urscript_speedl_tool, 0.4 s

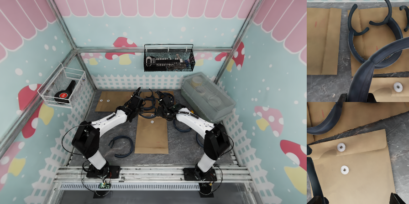R 74 761 503, -18 85 49, 95 29 -15, 70. L -109 756 564, 4 67 74, 100 -3 -2, 20. Camera 914, 1 78 63, 100 -1 0

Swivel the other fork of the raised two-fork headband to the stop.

speedl(in_tool([0.051, -0.065, -0.096, 0.02, 0.01, -0.01]), a=5) # right
rq_move(62) # right
speedl(in_tool([0.002, -0.001, 0.000, -0.01, 0.00, 0.02]), a=5) # left
rq_move(255) # left
